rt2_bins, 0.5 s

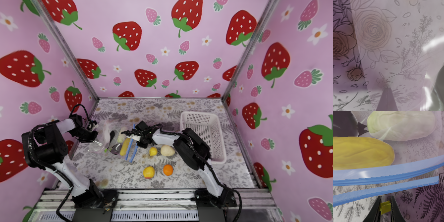R 316 127 30, 22 53 -82, 97 -22 12, 15. L 328 424 19, 9 -19 -98, 0 -98 19, 0. Camera -51 -55 796, 64 0 -77, -1 -100 0

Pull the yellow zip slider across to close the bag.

0 170 121 127 128 128 128 228 128 128 128 128 128 128 254
